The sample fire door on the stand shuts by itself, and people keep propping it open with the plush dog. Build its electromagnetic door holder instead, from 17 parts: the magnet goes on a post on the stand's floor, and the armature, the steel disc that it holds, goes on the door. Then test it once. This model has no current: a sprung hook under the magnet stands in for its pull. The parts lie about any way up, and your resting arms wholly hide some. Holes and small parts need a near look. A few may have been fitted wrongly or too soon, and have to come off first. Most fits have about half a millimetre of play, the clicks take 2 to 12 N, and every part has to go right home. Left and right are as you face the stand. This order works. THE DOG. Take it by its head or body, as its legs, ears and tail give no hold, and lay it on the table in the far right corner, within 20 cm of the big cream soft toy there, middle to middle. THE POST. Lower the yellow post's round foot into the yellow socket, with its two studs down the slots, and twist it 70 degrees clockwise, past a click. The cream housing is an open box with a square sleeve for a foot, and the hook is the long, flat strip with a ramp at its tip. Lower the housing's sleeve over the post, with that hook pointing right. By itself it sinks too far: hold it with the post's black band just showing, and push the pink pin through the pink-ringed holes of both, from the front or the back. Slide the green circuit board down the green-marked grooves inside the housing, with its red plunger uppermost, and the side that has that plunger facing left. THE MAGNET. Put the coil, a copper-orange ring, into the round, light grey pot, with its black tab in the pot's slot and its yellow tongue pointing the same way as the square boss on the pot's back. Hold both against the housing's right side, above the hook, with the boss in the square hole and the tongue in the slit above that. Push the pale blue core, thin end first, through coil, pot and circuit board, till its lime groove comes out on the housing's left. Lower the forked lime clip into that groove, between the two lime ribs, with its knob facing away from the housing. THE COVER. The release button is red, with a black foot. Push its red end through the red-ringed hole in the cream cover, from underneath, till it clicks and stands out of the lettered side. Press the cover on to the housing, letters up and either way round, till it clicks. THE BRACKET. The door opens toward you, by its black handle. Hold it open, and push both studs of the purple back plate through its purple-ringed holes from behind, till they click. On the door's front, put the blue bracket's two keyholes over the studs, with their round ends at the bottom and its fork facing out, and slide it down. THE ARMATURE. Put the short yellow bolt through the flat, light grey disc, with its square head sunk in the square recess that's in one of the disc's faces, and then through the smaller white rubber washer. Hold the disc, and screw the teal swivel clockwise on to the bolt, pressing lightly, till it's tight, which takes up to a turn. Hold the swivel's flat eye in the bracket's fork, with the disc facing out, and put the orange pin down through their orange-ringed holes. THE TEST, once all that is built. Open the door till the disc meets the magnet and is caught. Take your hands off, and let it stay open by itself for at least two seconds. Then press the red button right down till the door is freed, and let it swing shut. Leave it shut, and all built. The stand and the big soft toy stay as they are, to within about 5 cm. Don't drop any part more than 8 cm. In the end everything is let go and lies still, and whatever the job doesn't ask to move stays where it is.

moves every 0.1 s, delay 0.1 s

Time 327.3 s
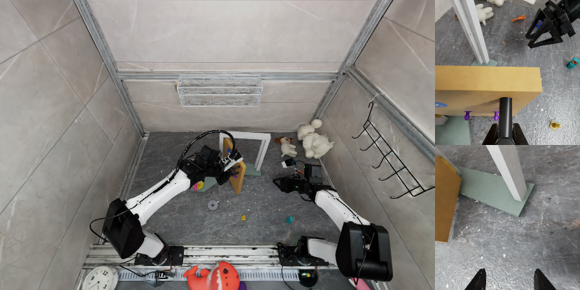C550 R577697360453567557588531537046 L521668355571562532541500409012

R544513486482521493500 L548499526500469498490
R544513485482521493500 L547499531501469498490
R544514485481521493500 L546499535502469497490
R544515484481521493500 L543499539503469497490
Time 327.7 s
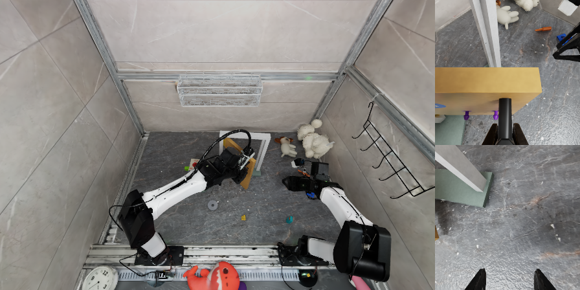C550 R589699360470578555595527514046 L533668360559564549564500423012

R544514483481521493500 L540499542503469497490
R544513482482522493500 L537499545504469497490
R544512481482522493500 L533499547505469497490
R544512481482522493500 L527499545505471497490
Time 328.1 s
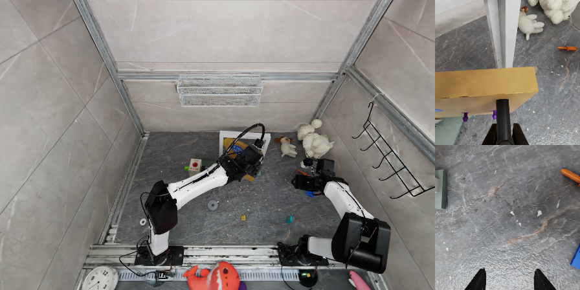C550 R602701359487587548598519491046 L543668369543566562582500443012

R544512481481522494500 L521499543506473497490
R543512480481522494500 L515500537506478497490
R542511480482522494500 L511500534507480497490
R540511481483521494500 L508500530507483498490
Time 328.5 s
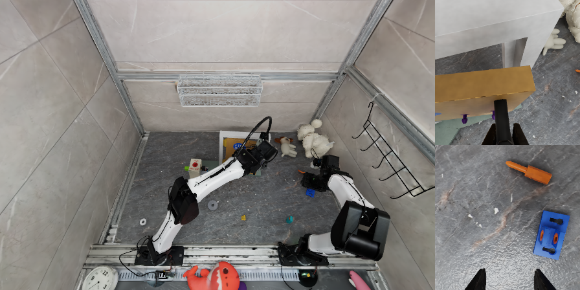C550 R615703358503593537595510469046 L549668378529567569592500462012

R536510483485518494500 L507500528507485498490
R527509484488514496500 L505500524507488498490
R518511487492509498500 L503500520507491498490
R512513489494506499500 L503500517507493498490
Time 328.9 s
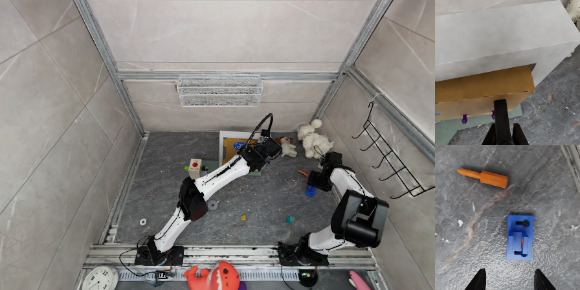C550 R624705358513595527589501455046 L550668381523567571595500470012

R509514493496505500500 L504500516507493498490
R509513495497504500500 L504500516507493498490
R507510494497503501500 L504500516507493498490
R505510492497502501500 L503500515507494498490
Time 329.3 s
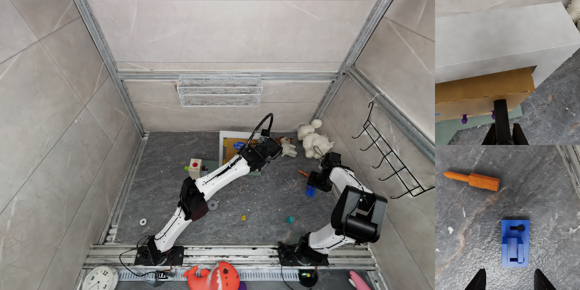C550 R626708359515596525588499453046 L550668382522567571596500470012

R504510491497502501500 L503500513507495498490
R503512491497502502500 L502500511506496499490
R501514491496501502500 L502500509505496499490
R500514489496501502500 L501500506503497499490
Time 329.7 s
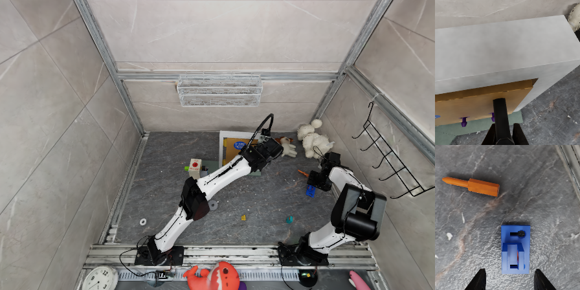C550 R627709361515595526588499453046 L551668384521563575596500473013

R500512487496501502500 L500500503
R500509486496501502500 L500500503
R499510485495501503500 L500500502
R499510484495501503500 L500500502
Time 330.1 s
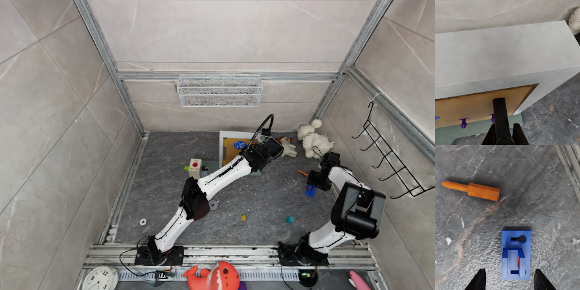C550 R627710362515595527588499453046 L551668385520563575597500474013

R499510484495501503500 L500500502
R499509485495501502500 L500500502
R498506488496501502500 L500500502
R497503493497500501500 L500500502
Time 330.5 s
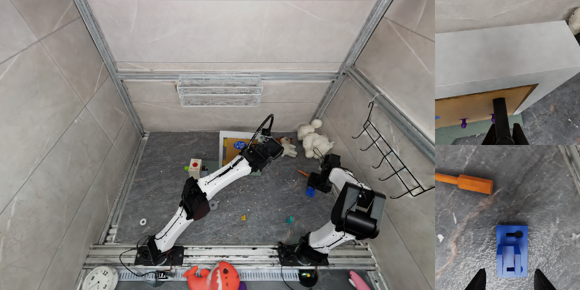C550 R627712359515596524587499451046 L551668385520563575597500474013

R498501496 L500500502
R499500498 L500500502
L500500502
L500500503
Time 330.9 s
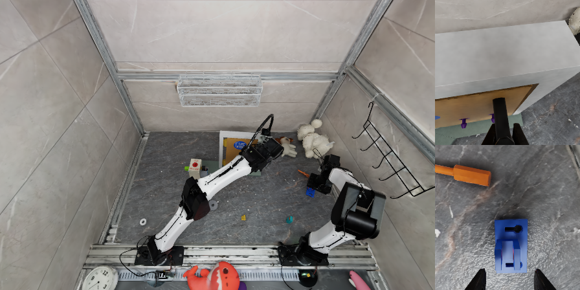C550 R627712358514597522587499451046 L551668385520563575597500474013

L500499500501500500490
L500498498
L500499498500500500520
L499499499500500500520
L499499500500500500517
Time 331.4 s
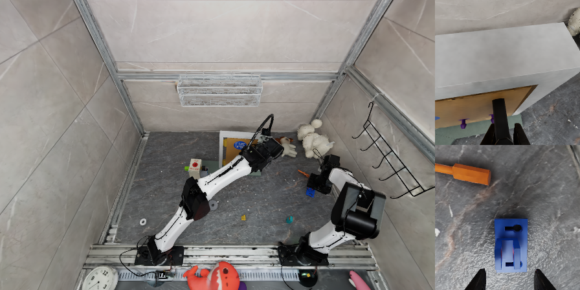C550 R627712358514597522587499451046 L552667385522561576597498474022

L493506496497500504500
L490510493496500506500
L489512492495500507500
L489512492495500507500
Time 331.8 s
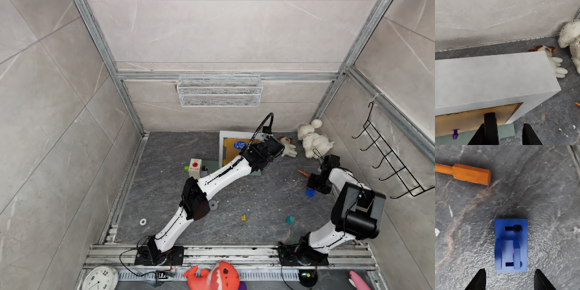C550 R627712358514597522587499451046 L554665387524558578596495474031

L489509493495500507500
L490508493496500506500
L492506494497500505500
L494502496498500503500
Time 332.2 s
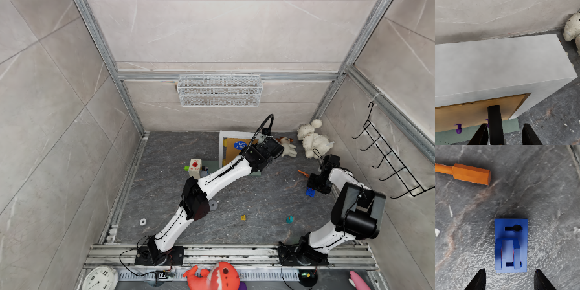C550 R627712358514597522587499451046 L552667386522561576597498474031

L495500497
L497497498
L499496499
L499494500
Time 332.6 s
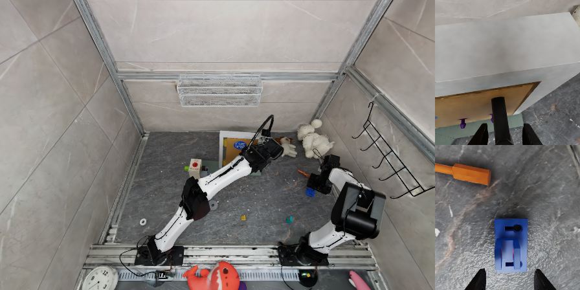C550 R627712358514597522587499451046 L551669385520563575597501474031

L500494500
L500494500
L500494500
L500494500
L500494500
L500495500
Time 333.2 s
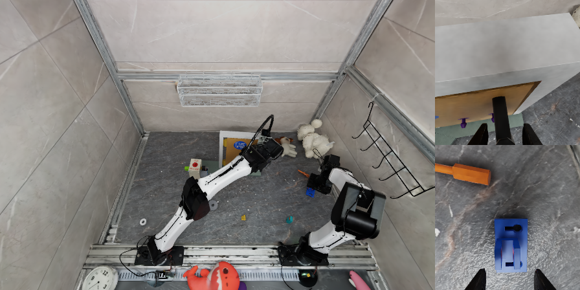C550 R627712358514597522587499451046 L551669385520563575597500474031

L500497500
hold
hold
hold
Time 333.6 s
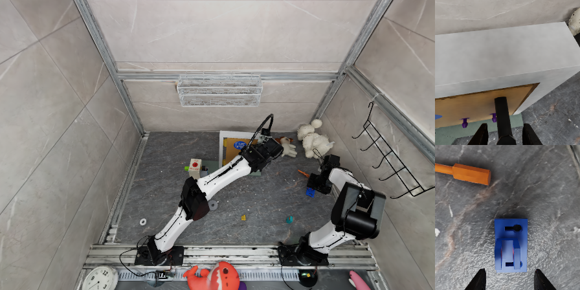C550 R627712358514597522587499451046 L551667385520562575597500474031

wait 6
R500502503501499501500
R499504505502498501500
R499508507502497501500
R498512508502497502500
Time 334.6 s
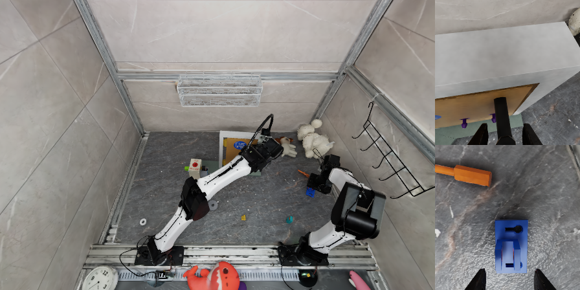C550 R627712358514596523588499452046 L551667385520562576597500474031

R498517506501498502500
R497520504500498503500
R497517501
R497516499
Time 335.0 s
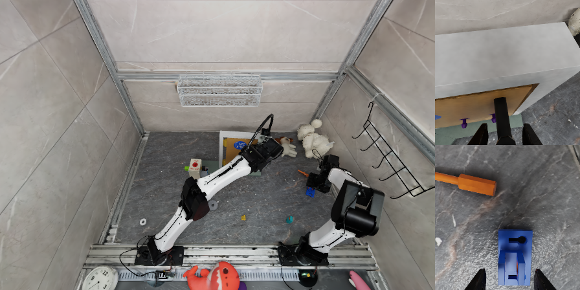C550 R627715361513596525589500454046 L551667385520562576597500474031

R498516498498500502500
R499518497
R500519496497502501500
R501518495497502501500
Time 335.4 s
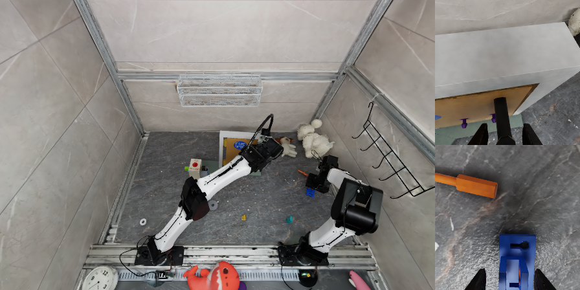C550 R627717361513596525589500454046 L551667385520562576597500474031

R501515495497502501500
R500512495498502501500
R500510495498502501500
R500509495
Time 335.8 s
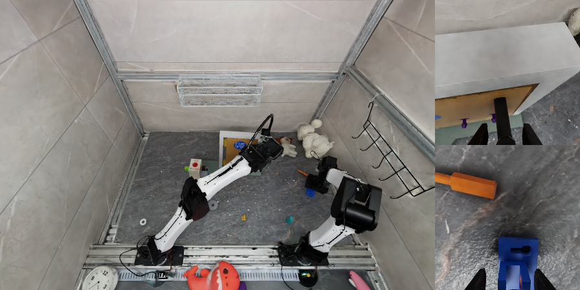C550 R628719361512596525589500454046 L551667385520562576597500474031

R500509495498502501500
R500509494498502501500
R500509494498502501500
R500506496
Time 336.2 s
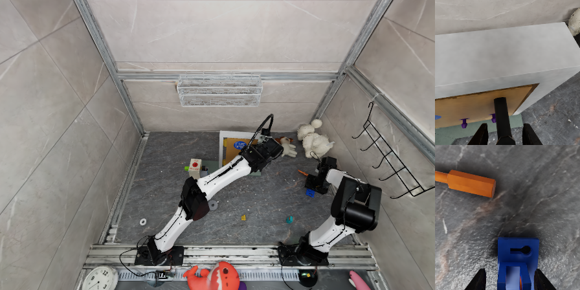C550 R627720361512596524589500454046 L551667385520562576597500474031

R500503499
hold
R500500500500500500460
R500500500500500500460
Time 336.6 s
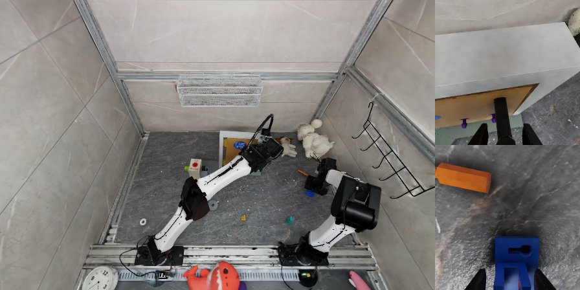C550 R627721360512597523588500453036 L551667385520562576597500474031

R500500499499500500474
R500500499500500500476
R500500500500500500476
R500500500500500500476
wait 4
R499489499 L500498491
R499478498499501501490 L501495481499501501500
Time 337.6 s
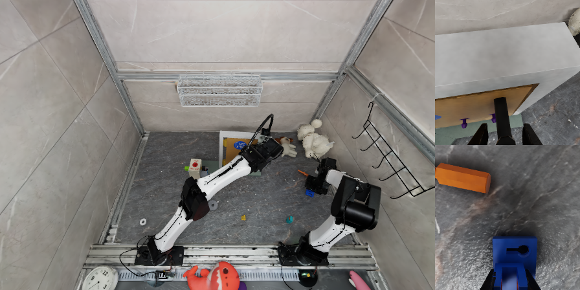C550 R627721360512597523588500453026 L551668385520562576597500474031

R492469503503503503490 L498487476
R486461509507506504490 L495477474
R477461514515509506490 L483473477501499497500
R469466517521511508490 L472472481502497496500
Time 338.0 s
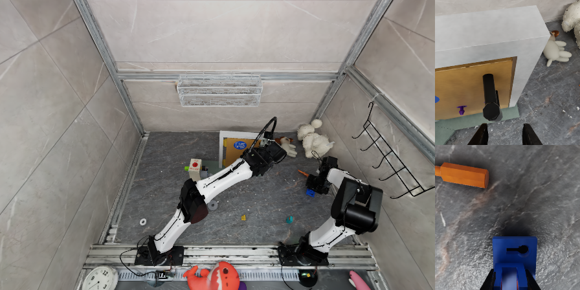C550 R626717359511597522585502448026 L551665378522563575596500472031

R465473516521510510490 L463478488501495497500
R466479513520510510490 L460479497502493497500
R470479515519509510490 L458483503501492498500
R479480515516507507490 L468491506501493499500
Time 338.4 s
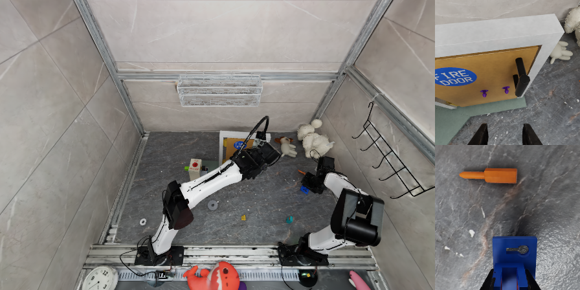C550 R617712361508593535579516441026 L540658372520562576597499475031

R479478516517507507490 L467493505499493501500
R477477516518507507490 L465495502498494502500
R473477514519507508490 L459496500497494504500
R472474515521509507490 L457489508497492503500
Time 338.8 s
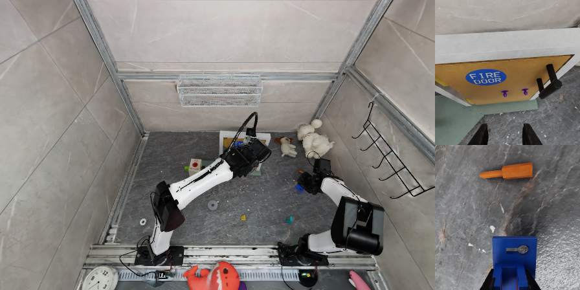C550 R611710362506589545572527436026 L530655373515562577598499481031

R474472516523511507490 L461482517498491502500
R479473516521510505490 L470484519499492501500
R477471517523512507490 L478485523499493501500
R474468518525514508490 L485491526498493502500
